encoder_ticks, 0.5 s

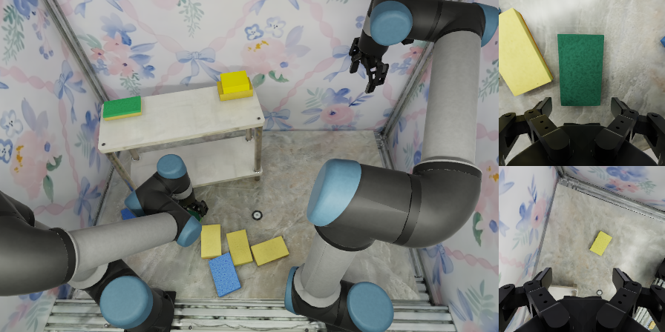R joints -195 -81 65 -75 -90 56, 560 -318 451, 1 0 -100, -95 -32 0, 85. L joints -218 -96 145 -138 -90 159, 330 218 53, 0 0 -100, 29 96 0, 85. Camera -147 -28 1034, 57 3 -82, 3 -100 -2
-170,1126,2793,1199,1023,2687,85,-428,954,3694,473,1023,3856,85

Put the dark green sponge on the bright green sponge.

-170,1126,2793,1199,1023,2687,85,-434,987,3721,412,1023,3852,85
